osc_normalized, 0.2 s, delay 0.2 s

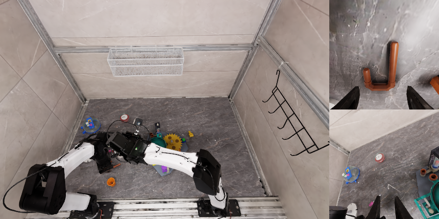R 300 117 218, 83 17 -53, -7 -90 -42, 22. L 210 273 32, -2 2 -100, -89 -45 1, 66. Camera -104 -50 896, 64 0 -77, -2 -100 -1

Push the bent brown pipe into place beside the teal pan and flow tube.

[0.000, 0.000, 0.000, 0.000, 0.000, 0.000, 0.50, -0.002, -0.001, -0.033, 0.000, 0.000, 0.000, -0.45]
